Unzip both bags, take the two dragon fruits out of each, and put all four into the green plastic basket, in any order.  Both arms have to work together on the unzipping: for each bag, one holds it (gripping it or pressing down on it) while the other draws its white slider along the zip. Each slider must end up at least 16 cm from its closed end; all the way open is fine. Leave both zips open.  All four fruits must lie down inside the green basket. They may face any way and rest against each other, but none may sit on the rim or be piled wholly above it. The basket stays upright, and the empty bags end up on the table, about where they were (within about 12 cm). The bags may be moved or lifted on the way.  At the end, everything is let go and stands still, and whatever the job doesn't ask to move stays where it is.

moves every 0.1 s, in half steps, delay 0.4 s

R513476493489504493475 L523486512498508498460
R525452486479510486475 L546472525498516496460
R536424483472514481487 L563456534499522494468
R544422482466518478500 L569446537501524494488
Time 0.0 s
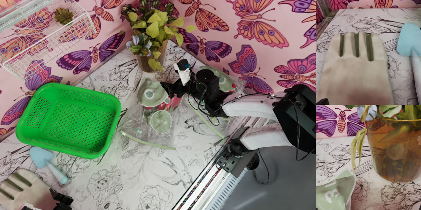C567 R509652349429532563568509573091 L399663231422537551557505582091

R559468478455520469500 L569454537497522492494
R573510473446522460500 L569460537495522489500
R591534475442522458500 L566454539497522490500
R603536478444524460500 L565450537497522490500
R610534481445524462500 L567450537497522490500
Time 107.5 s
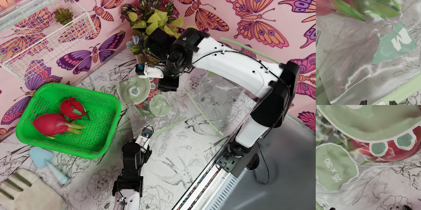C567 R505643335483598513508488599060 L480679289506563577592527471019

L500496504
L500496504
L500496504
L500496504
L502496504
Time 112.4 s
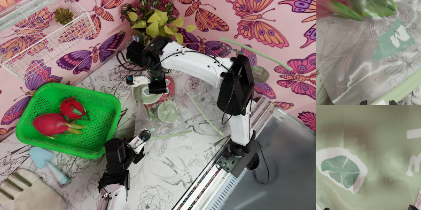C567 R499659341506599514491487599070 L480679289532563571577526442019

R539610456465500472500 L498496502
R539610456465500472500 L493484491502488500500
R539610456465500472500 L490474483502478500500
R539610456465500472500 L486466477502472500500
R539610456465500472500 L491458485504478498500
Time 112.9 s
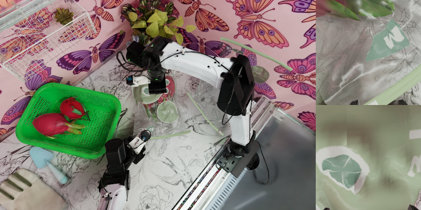C567 R499659341506599515491486599070 L480679289532564571577526442035

R537610455465500472500 L493456491506470499500
R537610455465500472500 L495460493506462499500
R539610456465500472500 L497466492504466498500
R539610456465500472500 L496464496506462499500
R539610456465500472500 L490462499508456499500
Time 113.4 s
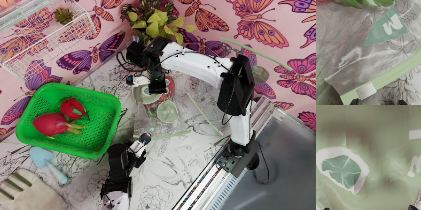C567 R499659341507599515490485598070 L479678285523565573582527450035

R539610456465500472500 L490466497506460499500
R539610456465500472500 L490464495506458497500
R539610456465500472500 L490462495506454497500
R539610456465500472500 L489466493506458499500
R537610455465500472500 L487472493504470498500
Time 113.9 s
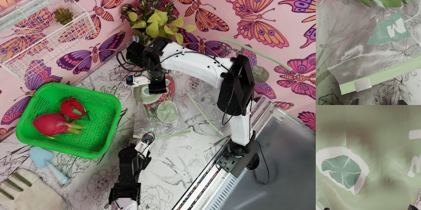C567 R499659341507599515490485598070 L481677283509565575590528465035

R537610455465500472500 L481478492502480498500
R539610456465500472500 L483482492502486498500
R539610456465500472500 L484480494502490498500
R539610456465500472500 L486480495502492498500
R539610456465500472500 L490484495502494498500
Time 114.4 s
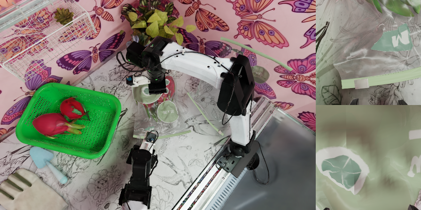C567 R499659341507599515490485598070 L483674283496564577594528482035

R539610456465500472500 L492492495
R539610456465500472500 L494502495
R537610455465500472500 L496506498
R537610455465500472500
R539610456465500472500
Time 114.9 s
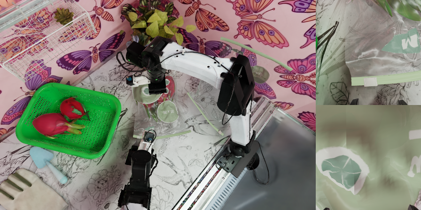C567 R499659341507599515490485598070 L481671283492562578595528487035

R539610456463500472500
R539610456465500472500
R539610454465500472500 L499508512
R539608454467500473500 L496516522
R539608452469500473500 L493522531
R539608452469500473500 L496526538
R541608454469500473500 L500518540
R541608454469500473500 L505506535506504501500
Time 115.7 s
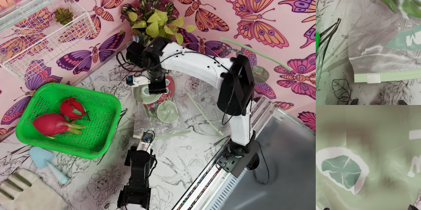C567 R499659341507599515490485598070 L480672282491563577595528488035

R541608454467500473500 L505500535506504501500
R541608454467500471500 L503502534506504501500
R543608454467500471500 L503508534506506501500
R543608454467500471500 L501512532504506500500
R543608454467500471500 L501512530504506500500
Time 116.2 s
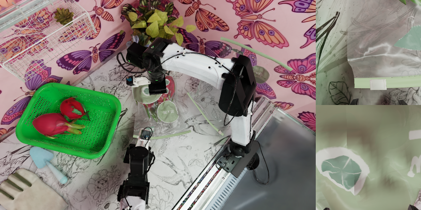C567 R499659341506598517490484598070 L478676285490565576596528489035

R543608454467502471500 L505504529504506500500
R541608454467500471500 L508500525506506499500
R541608454467500471500 L508500521504506498495
R541608454467500471500 L508502519504504500495
R543608454467500471500 L506502519504504500494
